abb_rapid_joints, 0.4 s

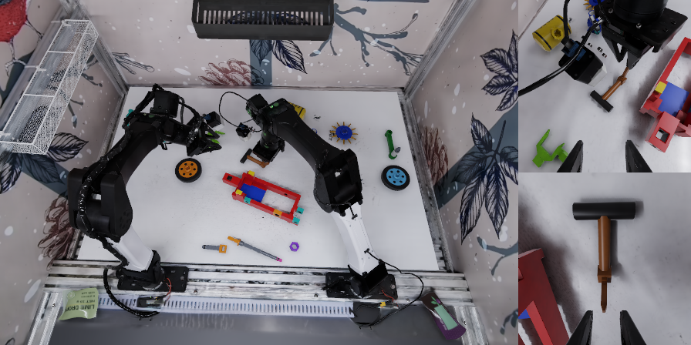R joints 36 135 125 -76 -1 -25, 383 -21 75, 5 8 -100, 87 -50 0, 25. L joints -7 100 78 -41 45 60, 383 135 157, 23 -72 -65, -97 -24 -8, 35. Camera -100 -22 908, 45 3 -89, 4 -100 -1
T_ROB_R: MoveAbsJ [36.1,135.1,125.4,-76.2,-1.4,-24.8], vmax, fine, tool0;
T_ROB_R: g_MoveTo 24.9;
T_ROB_L: MoveAbsJ [-7.4,100.5,78.2,-41.3,44.7,60.2], vmax, fine, tool0;
T_ROB_L: g_MoveTo 35.0;

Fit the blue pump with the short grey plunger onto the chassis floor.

T_ROB_R: MoveAbsJ [35.3,132.6,125.7,-79.0,-0.7,-22.6], vmax, fine, tool0;
T_ROB_R: g_MoveTo 34.2;
T_ROB_L: MoveAbsJ [-14.9,90.4,71.8,-52.0,31.6,61.5], vmax, fine, tool0;
T_ROB_L: g_MoveTo 35.5;
